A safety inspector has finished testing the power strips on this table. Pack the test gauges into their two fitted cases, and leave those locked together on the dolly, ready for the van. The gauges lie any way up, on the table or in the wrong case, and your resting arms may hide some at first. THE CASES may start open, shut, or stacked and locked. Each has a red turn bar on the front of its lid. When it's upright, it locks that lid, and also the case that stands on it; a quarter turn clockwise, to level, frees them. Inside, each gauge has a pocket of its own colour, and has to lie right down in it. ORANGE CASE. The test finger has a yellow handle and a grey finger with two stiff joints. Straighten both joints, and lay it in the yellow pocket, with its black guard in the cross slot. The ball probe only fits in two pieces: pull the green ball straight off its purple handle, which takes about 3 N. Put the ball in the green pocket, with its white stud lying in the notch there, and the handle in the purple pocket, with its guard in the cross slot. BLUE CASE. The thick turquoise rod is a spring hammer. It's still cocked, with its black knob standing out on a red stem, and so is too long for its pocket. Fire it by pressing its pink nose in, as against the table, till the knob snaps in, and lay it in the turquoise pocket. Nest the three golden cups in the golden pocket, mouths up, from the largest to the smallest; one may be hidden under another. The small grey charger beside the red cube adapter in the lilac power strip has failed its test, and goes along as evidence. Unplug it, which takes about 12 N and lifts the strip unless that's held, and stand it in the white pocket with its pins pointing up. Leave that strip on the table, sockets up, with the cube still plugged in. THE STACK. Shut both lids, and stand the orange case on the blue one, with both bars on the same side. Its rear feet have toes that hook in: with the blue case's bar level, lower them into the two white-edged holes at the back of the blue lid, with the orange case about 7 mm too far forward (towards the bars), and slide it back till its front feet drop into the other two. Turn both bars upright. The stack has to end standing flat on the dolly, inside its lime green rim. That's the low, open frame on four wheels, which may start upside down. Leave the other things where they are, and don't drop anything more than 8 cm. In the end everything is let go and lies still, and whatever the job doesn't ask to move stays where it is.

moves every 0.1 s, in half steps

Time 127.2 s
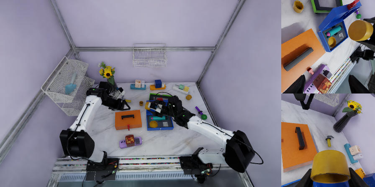C550 R512662362421539546522448582055 L472661355566574514573442464070

R520592463498456409490 L438532488506480537500
R524594458498458409490 L471520503501490520500
R528588457499458407490 L483518500495492511500
R531582456501458408490 L489514495495494507500
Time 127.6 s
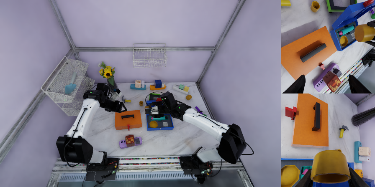C550 R511671360434567533483444581055 L467663356557580520580452465070

R536578459502458406490 L491512494494496504500
R544576462502460406490 L495510496495496502500
R548574461502460404490 L497506497
R552570463502460404490 L498504495
